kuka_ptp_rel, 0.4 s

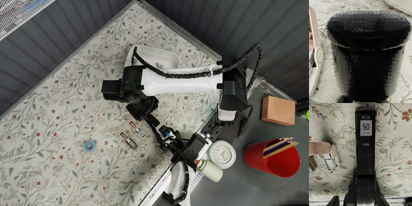R joints 35 108 92 -80 -8 43, 254 -93 119, -18 6 -98, -15 -99 -3, 38. L joints -85 125 64 -4 -63 -62, 183 -90 12, 91 -12 -41, -13 -99 0, 38. Camera 139 -8 760, 18 -21 -96, -76 -65 0

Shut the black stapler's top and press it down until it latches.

R: PTP_REL {A1 -0.14, A2 0.06, A3 0.05, A4 -0.12, A5 -0.16, A6 -0.03}
R: GRIP(38.0)
L: PTP_REL {A1 0.00, A2 -0.07, A3 -0.01, A4 -0.13, A5 0.09, A6 0.01}
L: GRIP(27.8)
